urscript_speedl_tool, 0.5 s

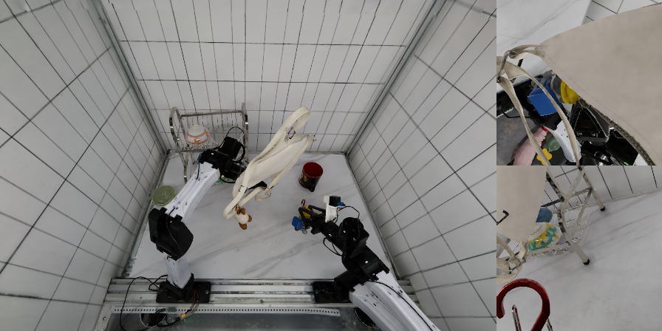R 233 675 335, -54 23 81, 79 48 38, 59. L 65 608 398, 86 49 -15, 51 -78 37, 2. Camera 900, 1 77 63, 100 -1 0

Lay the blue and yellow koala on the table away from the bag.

speedl(in_tool([-0.023, 0.123, -0.026, -0.44, -0.55, -0.05]), a=5) # right
rq_move(108) # right
speedl(in_tool([0.062, -0.032, 0.052, 0.22, 0.00, 0.67]), a=5) # left
rq_move(255) # left
